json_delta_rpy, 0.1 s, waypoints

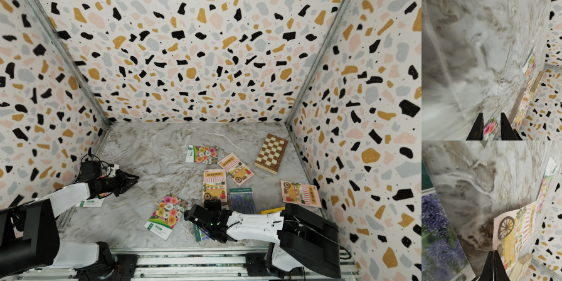R 216 -79 41, 72 5 -70, 69 9 72, 2. L 320 271 65, 52 -57 -64, 45 -45 77, 19. Camera -57 -59 797, 64 -2 -77, -1 -100 1

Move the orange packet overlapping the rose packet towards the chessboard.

{"right": {"position": {"x": -4.9, "y": 9.9, "z": -14.1}, "rotation": {"roll": 1.1, "pitch": 1.4, "yaw": 1.2}, "grip": 0.00}, "left": {"position": {"x": 44.1, "y": -38.9, "z": 5.5}, "rotation": {"roll": 1.8, "pitch": -1.2, "yaw": -9.9}}}
